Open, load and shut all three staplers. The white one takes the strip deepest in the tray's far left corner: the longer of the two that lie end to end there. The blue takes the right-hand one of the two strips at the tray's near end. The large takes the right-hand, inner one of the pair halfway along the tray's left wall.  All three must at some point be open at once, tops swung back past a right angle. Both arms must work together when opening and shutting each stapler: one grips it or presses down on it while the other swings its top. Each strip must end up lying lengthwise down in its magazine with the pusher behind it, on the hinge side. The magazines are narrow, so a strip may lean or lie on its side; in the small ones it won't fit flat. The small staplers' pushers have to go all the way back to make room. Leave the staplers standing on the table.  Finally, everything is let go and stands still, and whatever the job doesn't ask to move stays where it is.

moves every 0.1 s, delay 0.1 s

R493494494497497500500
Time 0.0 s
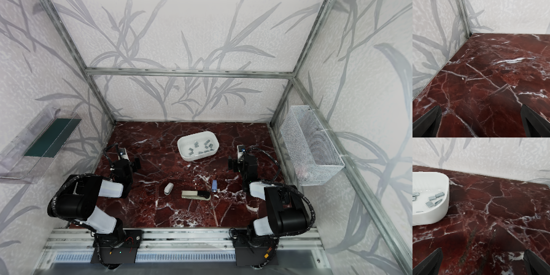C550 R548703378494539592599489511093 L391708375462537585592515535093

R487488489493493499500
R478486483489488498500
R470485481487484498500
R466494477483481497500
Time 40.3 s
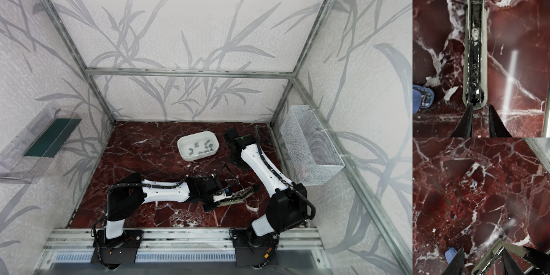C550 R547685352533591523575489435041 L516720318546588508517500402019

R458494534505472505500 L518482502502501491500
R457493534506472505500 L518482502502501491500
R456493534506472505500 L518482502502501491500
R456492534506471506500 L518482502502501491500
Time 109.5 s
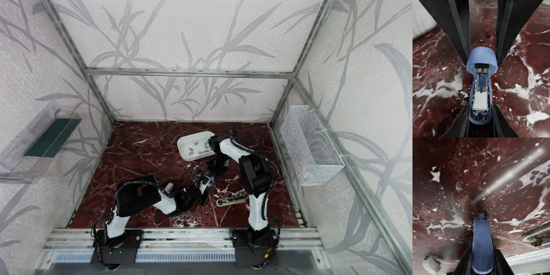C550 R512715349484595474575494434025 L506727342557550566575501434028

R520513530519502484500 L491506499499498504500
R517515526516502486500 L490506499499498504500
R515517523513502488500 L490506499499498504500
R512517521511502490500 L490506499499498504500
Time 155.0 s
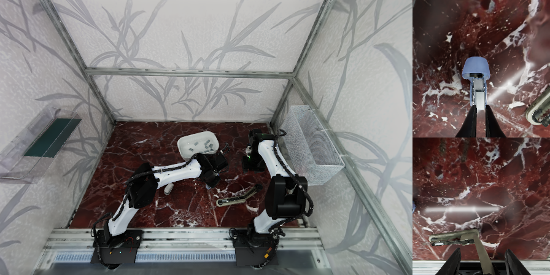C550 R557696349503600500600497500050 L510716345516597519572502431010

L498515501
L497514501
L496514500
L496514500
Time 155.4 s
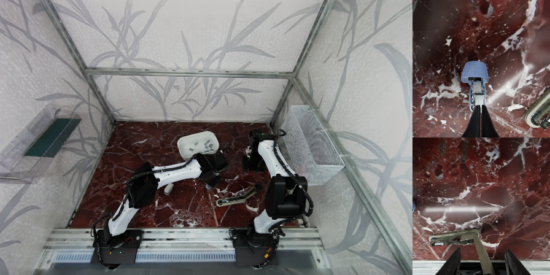C550 R557696349503600500600497500050 L511716345517597520572501430003

L496514500
L496515500
L496515500
L496514500
L496515500
L496514500
L495515500
L495515500
L496515500
L496514500
L495514500
L495514500
L496514500
L496515500
L496514500
L496514500
L496514500
L495514500
L495514500
L496514500
L497512500
L497512500
L496513501
L495515501
L494516501
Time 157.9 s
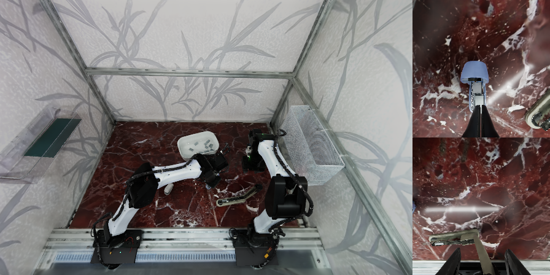C550 R557696349503600500600497500050 L511717345517597520572501430003

L493517502
L493516503
L493515504
L494514503
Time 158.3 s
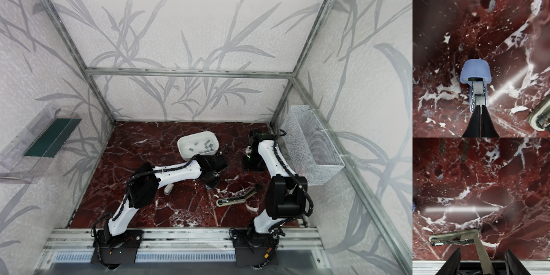C550 R557696349503600500600497500050 L510719345517597519572502430003

L495512502
L496510502
L496510501
L496510501
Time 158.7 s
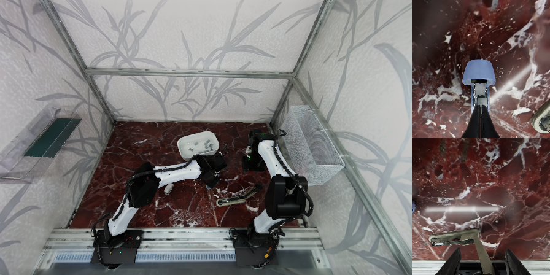C550 R557696349503600500600497500050 L509719346517597519572502430003

L496510501
L496510501
L496510501
L496510501
L496510501
L496509501
L497508500
L498506500
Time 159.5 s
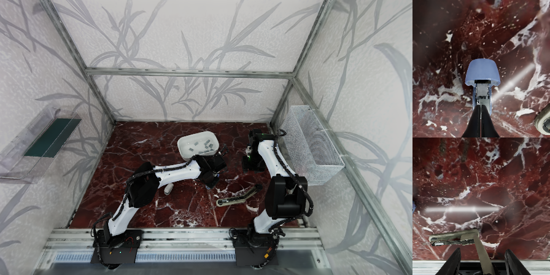C550 R557696349503600500600497500050 L509720346516597519572502430003

L499506499
L499505499
L499505499
L499505499
L499505499
L499505499
L499505499
L500504499
L500503499
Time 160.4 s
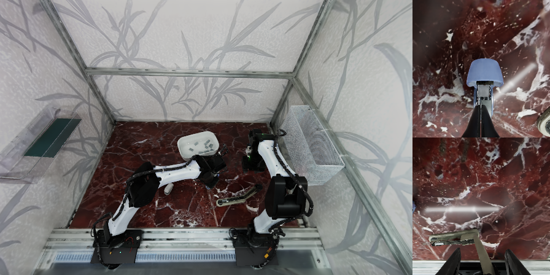C550 R557696349503600500600497500050 L508721346516597519572502430003

hold
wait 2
L500501499
L500502498
L500503498
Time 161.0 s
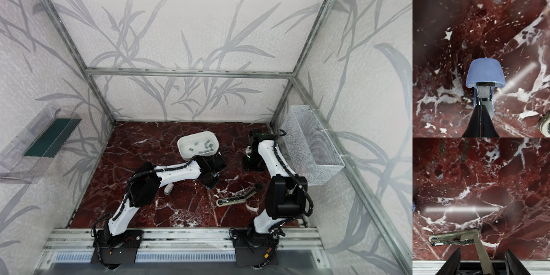C550 R557696349503600500600497500050 L508722346516597519572502430003

L500503497
L499504496
L499505495
L498505494
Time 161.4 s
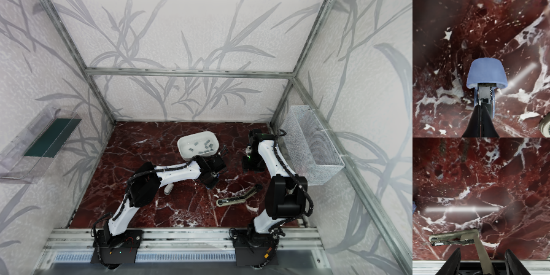C550 R557696349503600500600497500050 L508722346516597519572502430003

L497504494
L496504493
L498500494
L497500494
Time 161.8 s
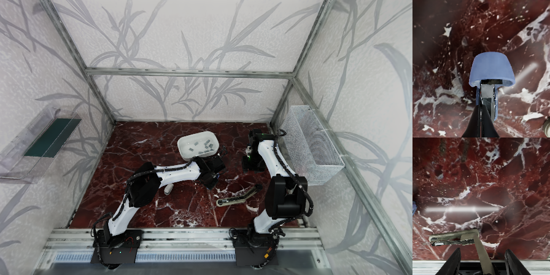C550 R557696349503600500600497500050 L507724346516597519572502431003

L497500495
L497500495
L497500495
L497500495
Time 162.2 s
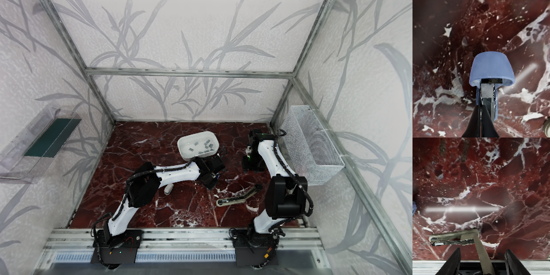C550 R557696349503600500600497500050 L507724346516597520572502431003

L497500495
L497500495
L497500495
L498496495
L498492495
L498488496
L498484497
L499477497499500501521
L500470497499500500521
L503464498500500499511
L504462498
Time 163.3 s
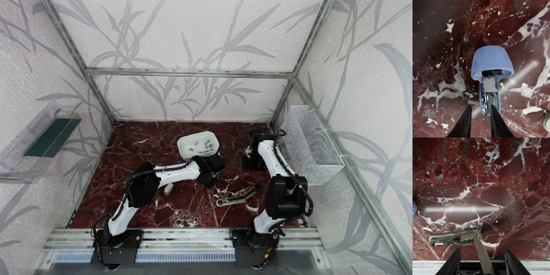C550 R557696349503600500600497500050 L506722345514597518572503430023

L503467497
L502473498
L502478497
L503478498501500497500
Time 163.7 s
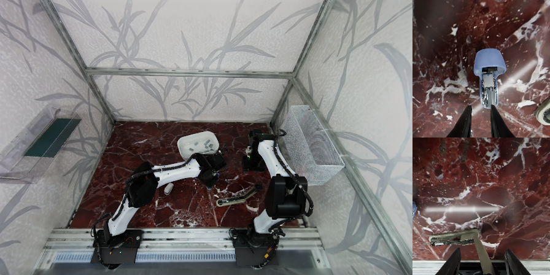C550 R557696349503600500600497500050 L506718345512598518572503430023

L505478499501500496500
L505478499502500496500
L505478499502500496500
L506478499502501496500
L505478500502500496500
L505478499502500496500
L505477499502500496500
L505478499502500496500
L505478500502500496500
L505478500502500496500
L505478500502500496500
L505478499502500496500
L505478499502500496500
L505478500502500496500
L505478500502500496500
L505478500502500496500
L505478501502500496500
L505478501502500496500
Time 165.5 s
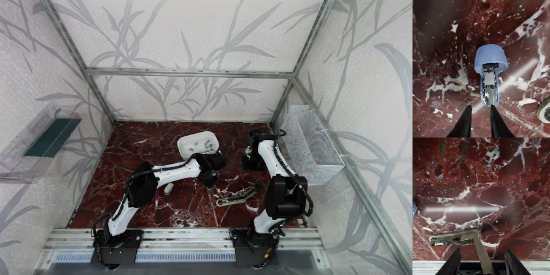C550 R557696349503600500600497500050 L506718345512598517572504430023

L505480501502500496500
L504485500501500497500
L503489499
L503489499
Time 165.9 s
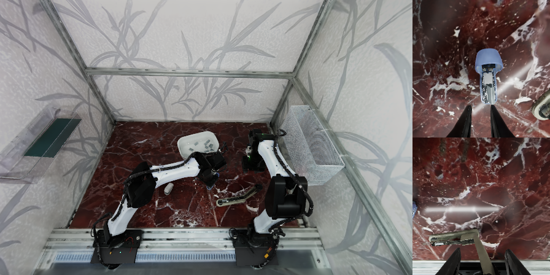C550 R557696349503600500600497500050 L506715345513597518572503430023

L503489499
L496480499500499499500
L490470499498498500500
L476468497495496502500
L465471496493493503500
L455479496491491506500
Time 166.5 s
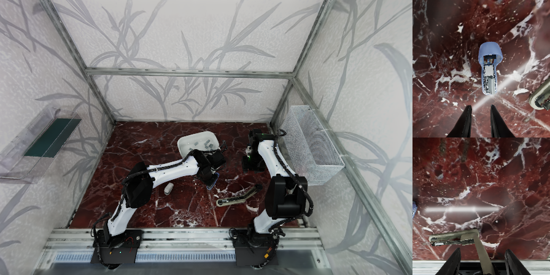C550 R557696349503600500600497500050 L504710345512598516572503431023

L449489494489490509527
L446499489486490511527
L450503486485491511514
L450502486485491511500
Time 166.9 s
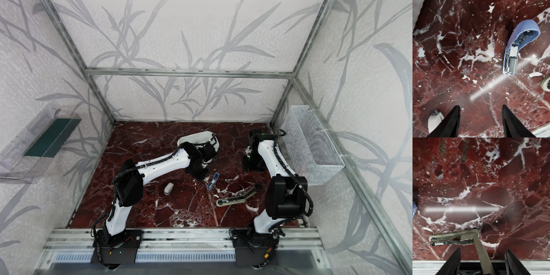C550 R557696349503600500600497500050 L490705346505600509578502438049

L450500486485490510500
L453499486485491509500
L451499485485490509500
L450500485484490509500
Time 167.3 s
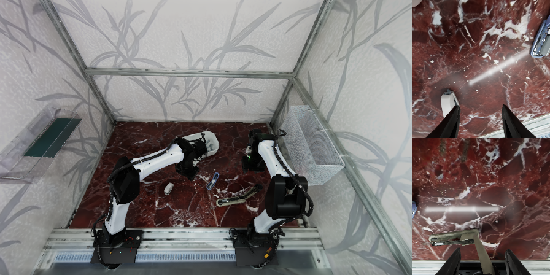C550 R557696349503600500600497500050 L477706345496600497584502446049

L451501484484491508500
L454503484485493507500
L461504484487495506500
L468504484488496505500
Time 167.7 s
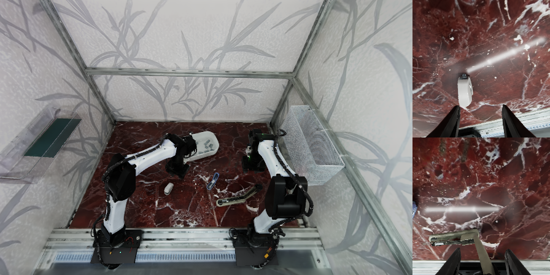C550 R557696349503600500600497500050 L464706345491598485589501455049

L474503485490497504500
L479502486491498504500
L484504486493499503500
L488505487494500502500
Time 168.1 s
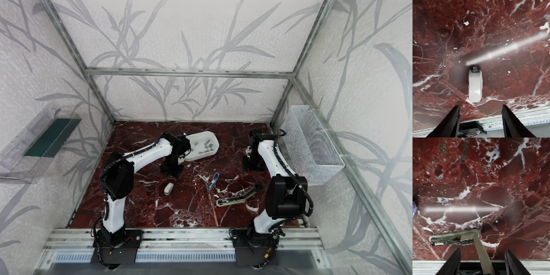C550 R557696349503600500600497500050 L458708344489597479591501458049

L490507487495500502500
L492508490496500501500
L493508492496500501500
L493508493497499501500
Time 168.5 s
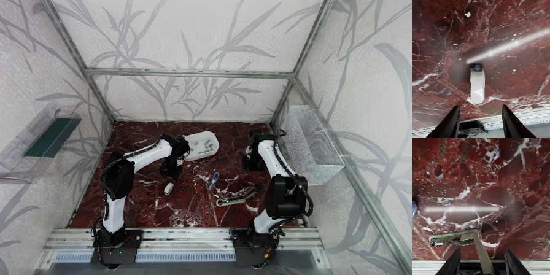C550 R557696349503600500600497500050 L456710343488597477590501457049

L494506493497499501500
L494504492496499501500
L494502492496500501500
L494501492496500501500
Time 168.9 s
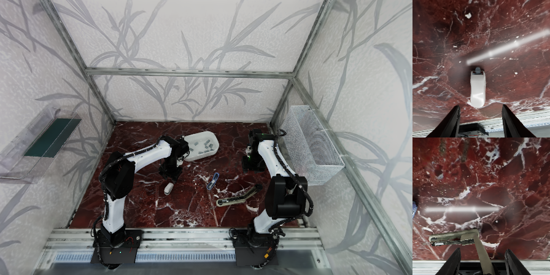C550 R557696349503600500600497500050 L456712343488597477591501458049

L494501492496500501500
L494501491496499502500
L494501491496499502500
L495500492497499502500
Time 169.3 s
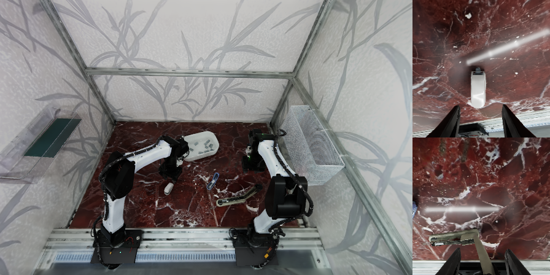C550 R557696349503600500600497500050 L456712343488597477590501457049

L495500492497499502500
L495500492497499502500
L495500492497500502500
L495500492497500502500
L495500492497499501500
L495500492497499502500
L496500493497499501500
L496499494497499501500
L496499494497500501500
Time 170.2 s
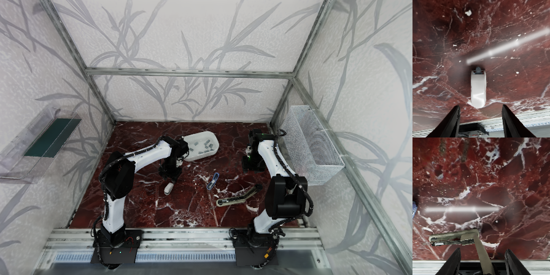C550 R557696349503600500600497500050 L456712342488596476591501457049

L496499494497500501500
L496499494497499501500
L496499494497499501500
L496499494497499501500
L496499494498499502500
L496499494498500502500
L496499494
L496499494
L496499494
L495504492
L493508491
L493512491
L496513495500501500500
L498517497
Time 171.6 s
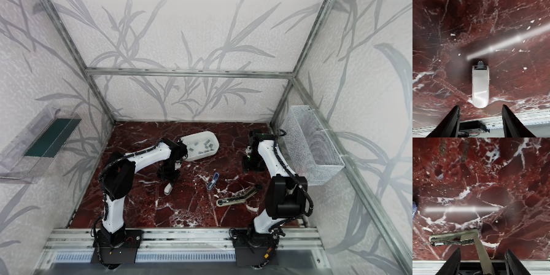C550 R557696349503600500600497500050 L453715339486595473591501458049

L499520498
L500521499
L501519500502501498500
L503517502503501498500
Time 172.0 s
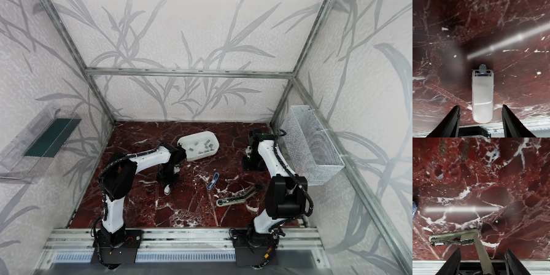C550 R557696349503600500600497500050 L451720337485595472590501457049

L503512502
L503511502
L502510501
L500512500
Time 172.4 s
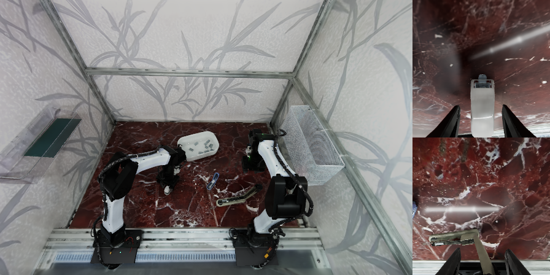C550 R557696349503600500600497500050 L452724337487596474590501457049

L500512499
L500512499
L501510500
L501508500
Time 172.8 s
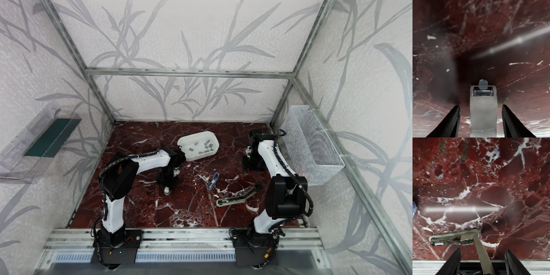C550 R557696349503600500600497500050 L451726336487596474590501457049

L501506501
L500506500
L500506500
L500505499
